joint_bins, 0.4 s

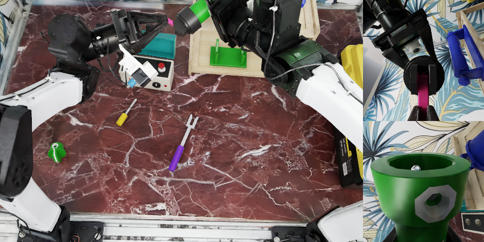R joints 31 90 81 -6 -4 72, 433 -34 332, 79 54 -28, -7 -38 -92, 40. L joints -12 99 57 61 58 94, 396 66 313, 28 -94 17, 36 -6 -93, 10. Camera -49 19 822, 41 0 -91, 2 -100 1

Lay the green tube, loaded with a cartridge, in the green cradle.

121 139 147 113 105 114 0 132 139 147 121 150 126 0
